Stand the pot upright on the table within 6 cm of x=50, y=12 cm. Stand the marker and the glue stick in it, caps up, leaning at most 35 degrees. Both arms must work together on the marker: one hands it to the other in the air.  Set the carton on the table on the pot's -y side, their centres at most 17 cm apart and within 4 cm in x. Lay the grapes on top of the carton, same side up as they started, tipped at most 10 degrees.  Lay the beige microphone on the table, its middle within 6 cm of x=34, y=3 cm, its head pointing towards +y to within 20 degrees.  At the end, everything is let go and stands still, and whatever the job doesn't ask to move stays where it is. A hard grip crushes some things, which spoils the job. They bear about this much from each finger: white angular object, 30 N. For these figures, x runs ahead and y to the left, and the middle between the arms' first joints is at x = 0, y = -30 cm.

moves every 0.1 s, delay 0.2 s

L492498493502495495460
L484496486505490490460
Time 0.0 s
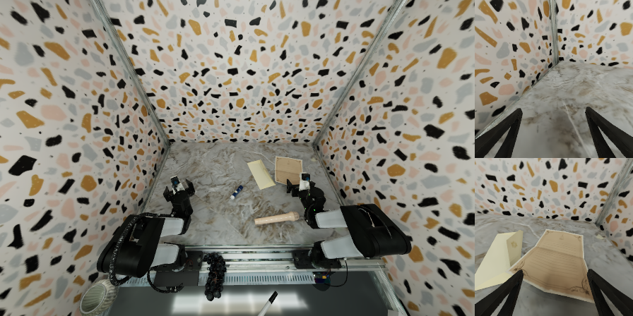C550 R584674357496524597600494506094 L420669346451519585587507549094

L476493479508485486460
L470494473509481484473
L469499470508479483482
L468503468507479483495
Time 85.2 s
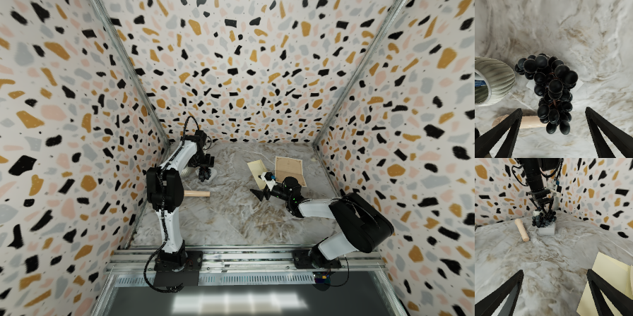C550 R523667346416521550552501586093 L451671375501598519600499500094

L499479497503500500500
L500479499504500500500
L500479501505500500500
L500479502505500500500
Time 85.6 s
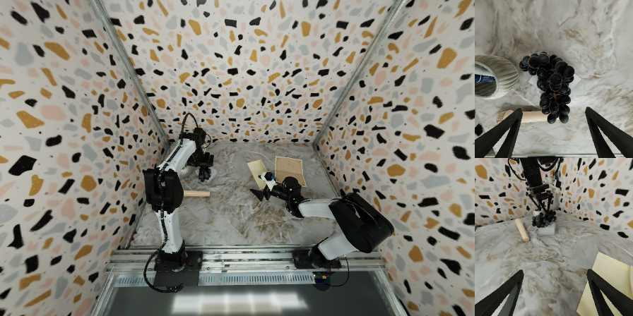C550 R523667346416521550552501586093 L451668374501598518600499500094

L500480502505500500500
L500484501504500500500
L500492500
hold
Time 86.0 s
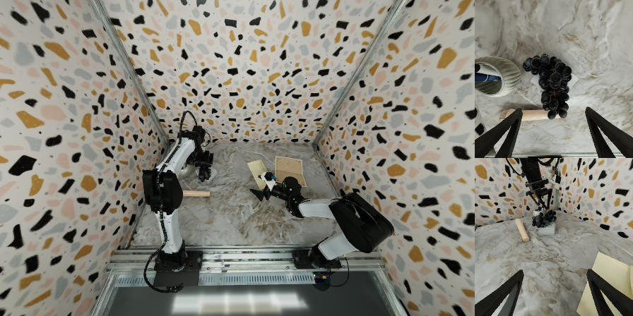C550 R523667346416521550552501586093 L451663374501598521600499500094

L500504500
L500504501
L500504501
L500504501
L500504501
L500504501
L500504501
L500504501
L500504501
L500504501
L500503501
L500503501
L500503500
hold
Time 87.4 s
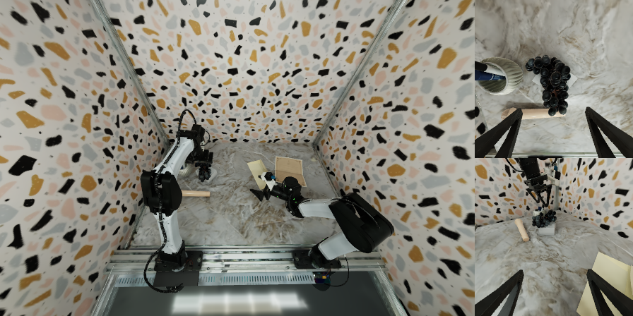C550 R523667346416522550552501586093 L451662374501597522600499500094

hold
hold
hold
hold
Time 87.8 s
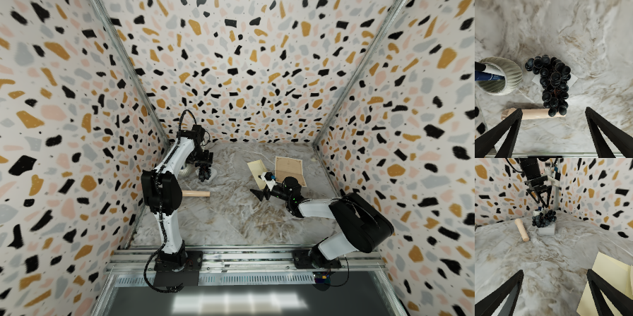C550 R523667346416522550552501586093 L451662374501598522600499500094

hold
hold
hold
hold
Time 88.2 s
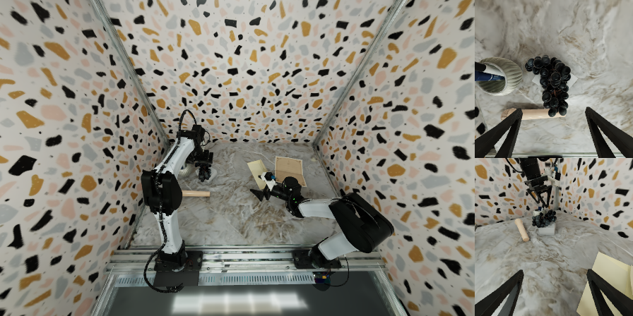C550 R523667346416522550552501586093 L451662374501598522600499500094

done
